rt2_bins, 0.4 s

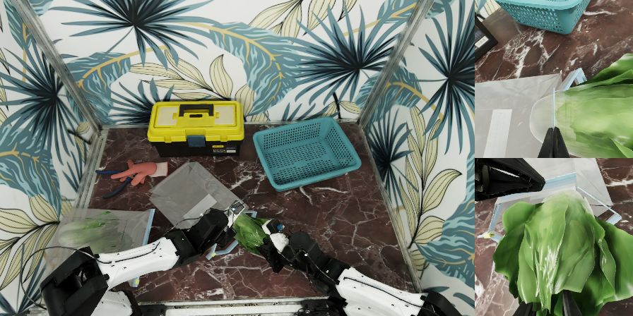R 183 -88 86, 47 70 -53, 69 -67 -27, 24. L 260 10 117, 62 -45 -64, -71 -68 -20, 1. Camera -97 2 996, 56 -2 -83, -3 -100 1

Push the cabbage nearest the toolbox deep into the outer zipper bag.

0 144 146 116 136 117 124 190 127 128 127 128 128 129 255
